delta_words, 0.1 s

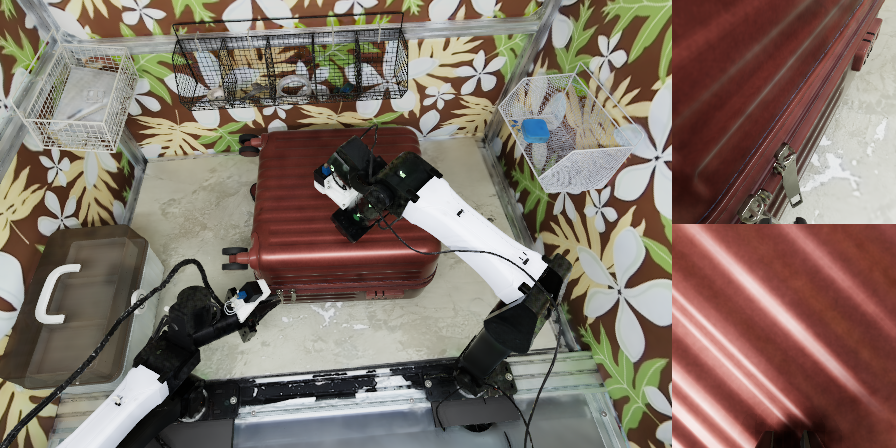R 12 629 391, -30 92 26, 70 2 72, 11. L -149 757 278, 77 39 51, 52 10 -85, 8. Camera 888, -1 85 53, 100 2 0

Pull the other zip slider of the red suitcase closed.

R right 16 down 24 near 7 tipnear 4 cw 1 tipright 6 close 1 L right 10 up 2 away 4 ccw 4 tipleft 1 close 5
